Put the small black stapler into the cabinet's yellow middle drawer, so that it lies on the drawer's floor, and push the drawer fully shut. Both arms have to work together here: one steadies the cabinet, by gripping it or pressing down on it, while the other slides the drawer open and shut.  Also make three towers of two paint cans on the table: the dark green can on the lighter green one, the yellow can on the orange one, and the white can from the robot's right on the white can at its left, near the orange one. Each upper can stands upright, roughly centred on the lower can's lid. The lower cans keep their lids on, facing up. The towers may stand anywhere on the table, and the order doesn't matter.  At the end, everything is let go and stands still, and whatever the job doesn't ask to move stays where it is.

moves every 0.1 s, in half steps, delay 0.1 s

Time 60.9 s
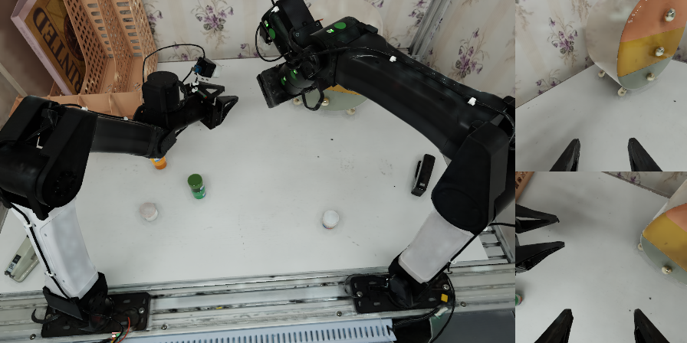C558 R512624381481581555592494540055 L486644395568524569571501430043

R631394569522552507500 L623486514513442489500
R626402574522554507500 L623476518515440487500
R622416584520554505500 L623468514515440487500
R603452601516554503495 L620470510515442487500
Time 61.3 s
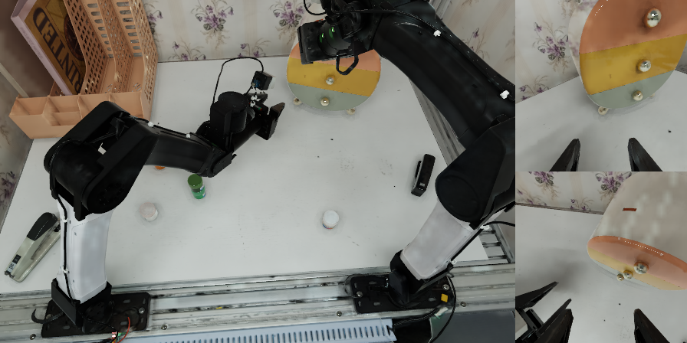C558 R529610393492575566598496517055 L509647392556521580581503442043

R584482614512554503495 L612478506511444489500
R559502605510546503493 L580492506506450492500
R544502590510540503493 L554502505502458496500
R531494558510532503493 L536504502500464498500
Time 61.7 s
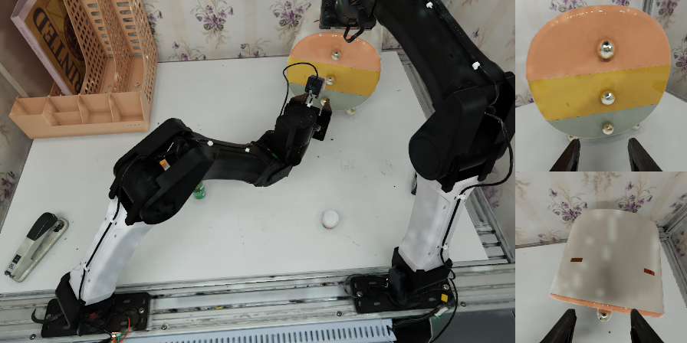C558 R543606412508570571600497491048 L534644391541511591591502459043

R524482537510524503495 L530502508500468498500
R519480515508518500500 L518500505500476500500
R516480505506512500500 L504500500498484500500
R514486499504510498500 L496500496498490502500
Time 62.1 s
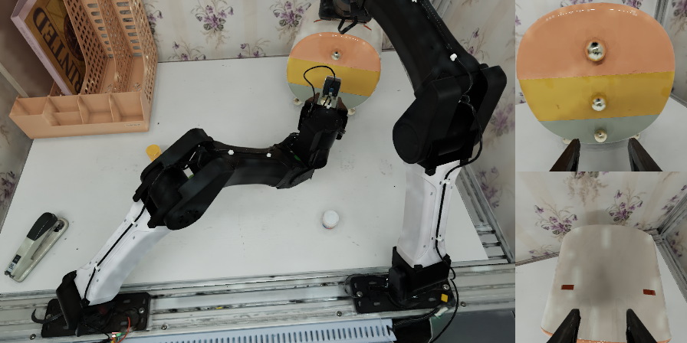C558 R546608421515568572598499480041 L541645392528509596596502472043

R512488497502508498500 L498496498498492500500
R512488499502508498500 L500494498498494498500
R510486499502506498500 L500492498
R508490498502506498500 L502492498
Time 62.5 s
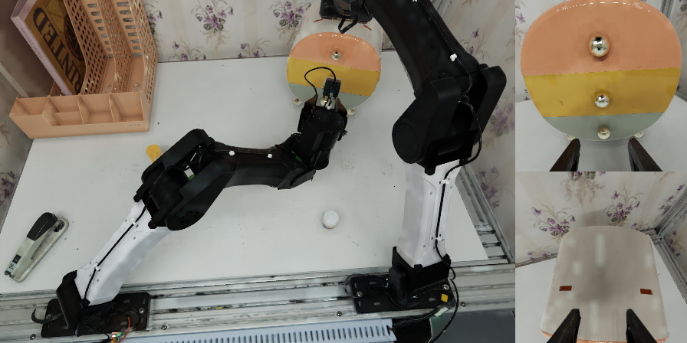C558 R546607421517568572598499478041 L540645392525510596597503474043

R506496498 L504494496
R504500498 L502494498
hold
hold
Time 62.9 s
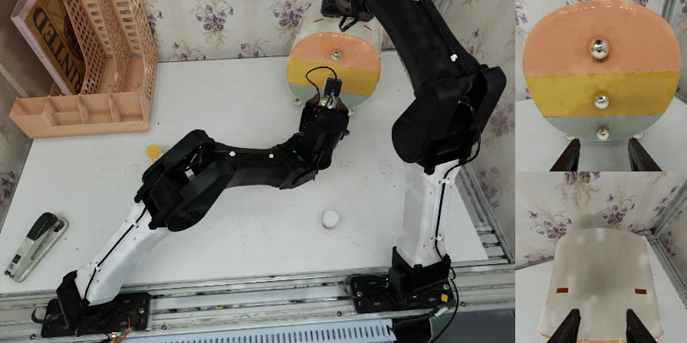C558 R547606420519567572597499476041 L540645392524510596597502476043

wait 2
R499510510 L501500512
R501524518 L505500522
R501540524 L512504545
R501550528 L513516565
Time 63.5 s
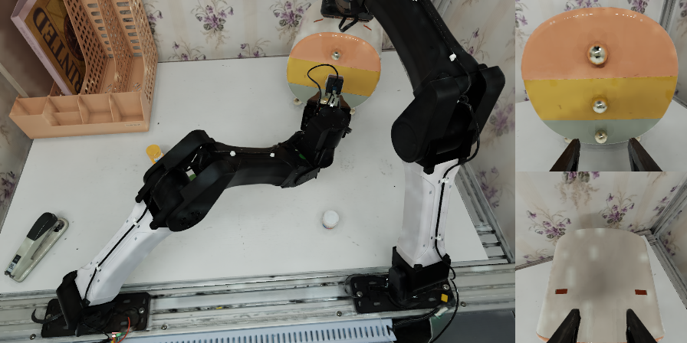C558 R548607421519567572597498475041 L542643393524509597597500476043

R499550522 L506528574
R495540516 L502534572496500508500
R495530512506496502500 L505532552496502510500
R496522508506496502500 L512524535496504508500
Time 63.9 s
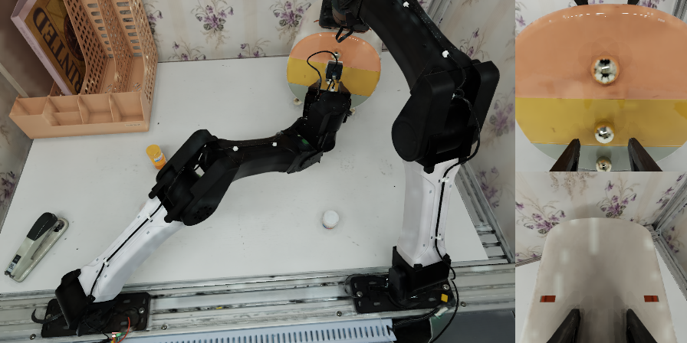C558 R548615424520568571597498474041 L543643404522508597598498478043

R498528498 L513520523496506508500
R498534492496496500500 L511518521498506508500
R499532488492496500500 L505520516498506508500
R499532486490494499500 L499522512498504508500
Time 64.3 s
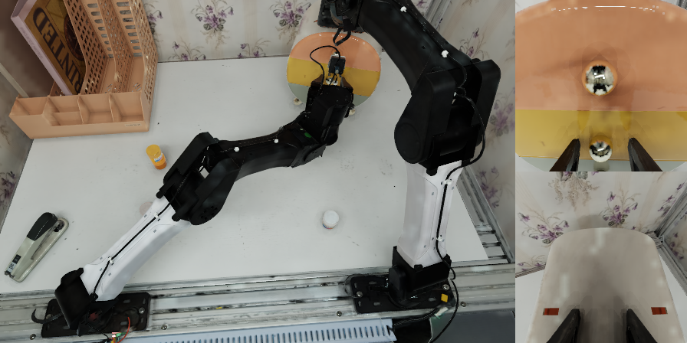C558 R548615426520563575596501474041 L545643407522508597597498478043

R497534484488494499500 L498522508498504508500
R497534484488494499500 L500518506498504506500
R497534484486494499500 L500516506498504506500
R497534482486494499500 L500516506498504506500
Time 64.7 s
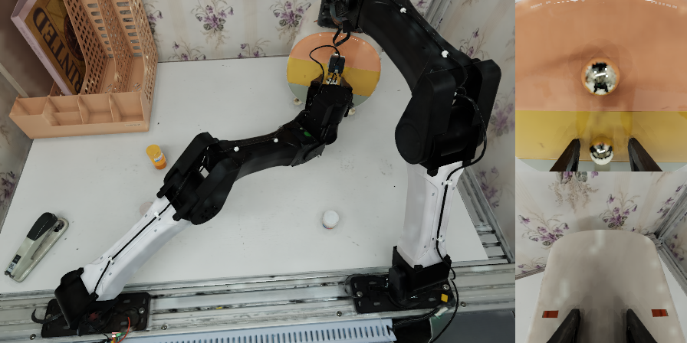C558 R548615426520562576596501473041 L545644408523509597597499477043

R499532482486494499500 L500514506500502506500
R499532482486496499500 L498512504
R499530486486496499500 L500506502
R499530486486498497500
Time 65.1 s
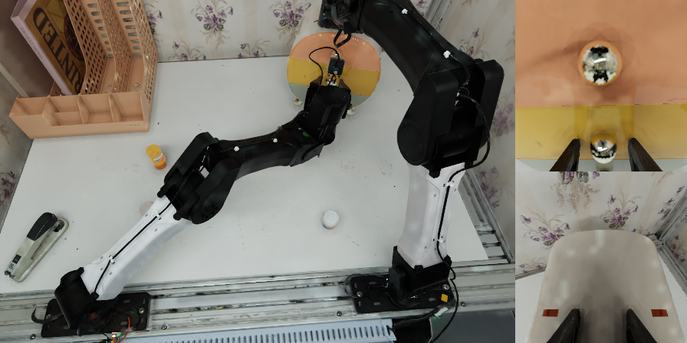C558 R548615426519561576597501474041 L544646409523510597597501476043

R499528486486498497500 L500494500
R499528486488498497500 L500494500
R499528486488498499500 L500494500
R499528488488498499500 L500494500
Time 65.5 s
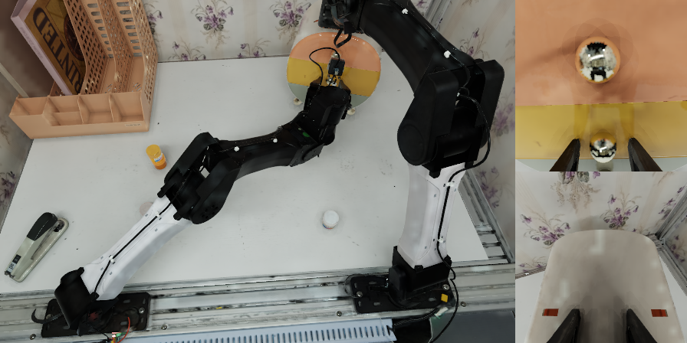C558 R548615426519562576597501475041 L544647409524510597597502476043

R499528490488500499500 L500494500
R499528490488500499500 L500496500
R499528490488500499500 L500496500
R499526490488500499500 L500496500
R499528490488500499500 L500496500
R499526490488500499500 L500496500
R499528490488500499500 L500496500
R498526492490500499500 L500496500
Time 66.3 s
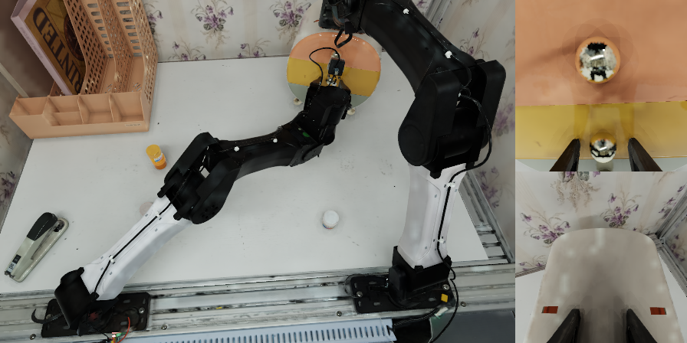C558 R548615426519562576597501475040 L544647409524510597597502476043

R498526492490500497500 L500496500
R498526492490500497500 L500496500
R498526492490500497500
R498526492490500499500
R498526492490500499500 L500498500500500500460
R498526492490500499500 L500498500500500500460
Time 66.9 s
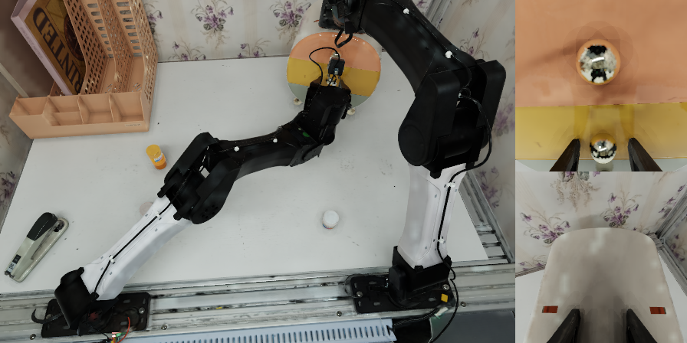C558 R548615426519562576597501475040 L544646409524510597597502476033

R498526492490500499500 L502498498500500500477
R498526492490500497500 L502498498500500498477
R498526492490500497500 L502498500500500498477
R498526492490500499500 L499498488
R498526492490500499500 L495498478
R498526492490500497500 L490500455
R498526492490500497500 L483500439
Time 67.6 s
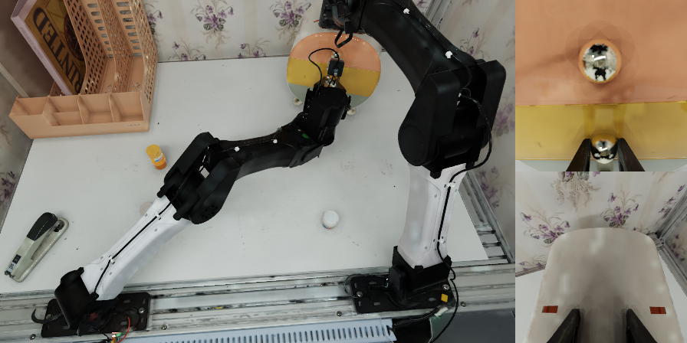C558 R548615426519562576597501475040 L544646409524509597597502476023

R498526494490500497500 L479502431
R498526494490500497500 L480502427
R498526494490500497500 L480502427
R498526494490500497500 L478504425
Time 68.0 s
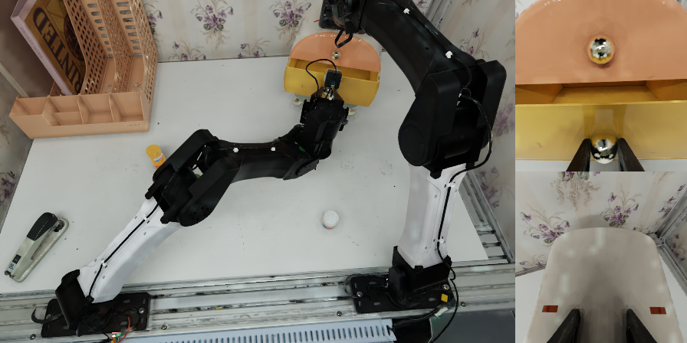C558 R548615425519562576597501475040 L541646399524508597597502476023

R498526494490500497500 L480504425
R498526494490500497500 L480504427
R498526494490500497500 L483506439
R498526494490500497500 L487506447
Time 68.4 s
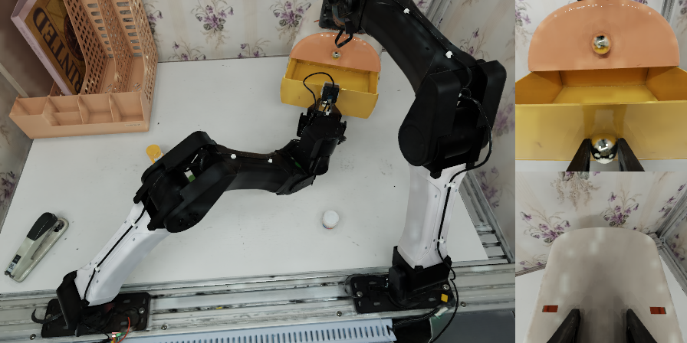C558 R548615425519563576597501476040 L539646389524508597597502476023

R498526494490500497500 L490506463
R498526496492500498500 L491506474
R498526496492500498500 L493506480
R498526496492500498500 L495506482
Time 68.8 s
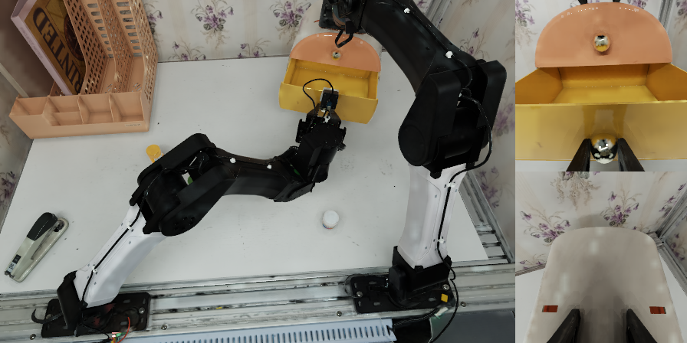C558 R548615425518563576597501476040 L538646386524508597597502476023

R498526496492500498500 L495506482
R498526496492500498500 L495506482
R498526496492500498500 L495506486
R498526496492500498500 L496506492
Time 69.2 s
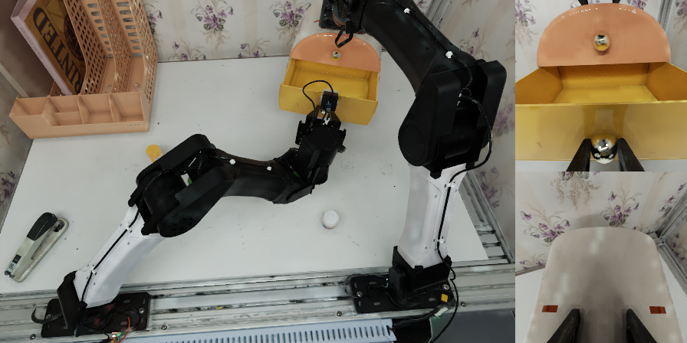C558 R548615425518563576597501476040 L538646384524508597597502476023

R498526496492500498500 L498506498
R498526496492500498500 L498506500
R498526496492500498500 L498506500
R498526496492500498500 L498506500
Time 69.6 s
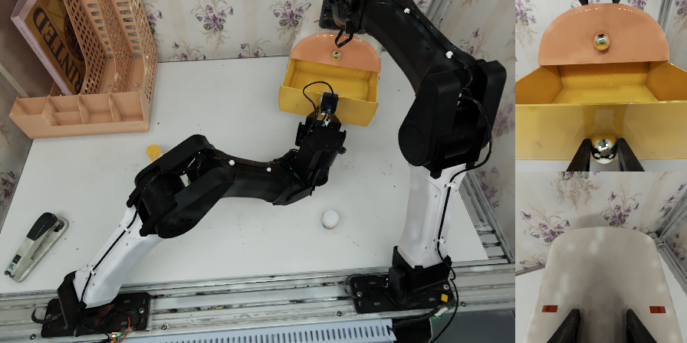C558 R548615425518563576597501476040 L538646383523509597597502476023

R498526496492500498500 L498506502
R498526496492500498500 L498506502
R498526496492500498500 L500506502
R498526496492500498500 L498506502
R498526496492500498500 L500506502
R498526496492500498500 L500506502
R498526496492500498500 L500506502498500502522
R498526496492500498500 L500506502498500502522
